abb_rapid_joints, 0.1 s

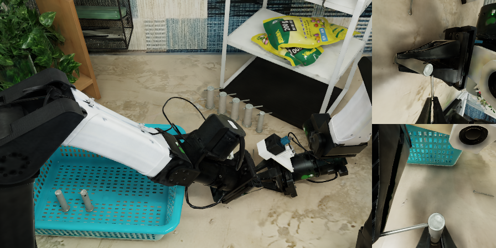R joints 4 111 39 -10 -70 -84, 250 -125 22, -5 94 -34, 100 5 1, 13. L joints -63 106 56 9 6 -75, 202 -127 69, 23 -72 -66, 7 -66 75, 5. Camera -244 0 713, 69 2 -72, 2 -100 -2
T_ROB_R: MoveAbsJ [4.4,111.2,39.3,-10.2,-69.8,-83.6], vmax, fine, tool0;
T_ROB_R: g_MoveTo 13.0;
T_ROB_L: MoveAbsJ [-62.9,105.7,55.6,8.9,6.2,-74.9], vmax, fine, tool0;
T_ROB_L: g_MoveTo 5.1;

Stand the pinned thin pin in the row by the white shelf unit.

T_ROB_R: MoveAbsJ [4.5,110.9,39.2,-10.9,-68.8,-83.6], vmax, fine, tool0;
T_ROB_R: g_MoveTo 0.0;
T_ROB_L: MoveAbsJ [-62.7,105.9,55.4,9.1,7.5,-74.5], vmax, fine, tool0;
T_ROB_L: g_MoveTo 0.0;
